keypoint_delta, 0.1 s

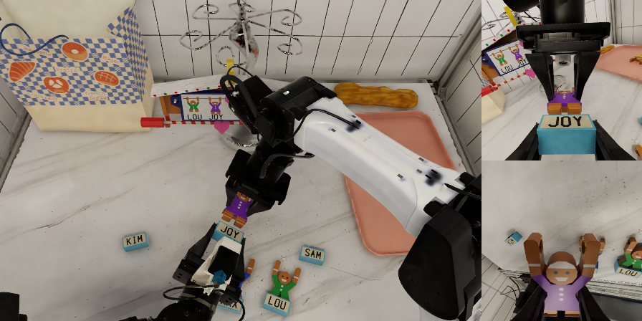R 4 569 284, -37 91 -20, 88 28 -37, 35. L -20 565 220, 36 7 93, 89 28 -36, 47. Camera 714, 1 83 56, 100 -1 0

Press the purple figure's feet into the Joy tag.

R500500500531511487469491513 L501500504460488516540513484
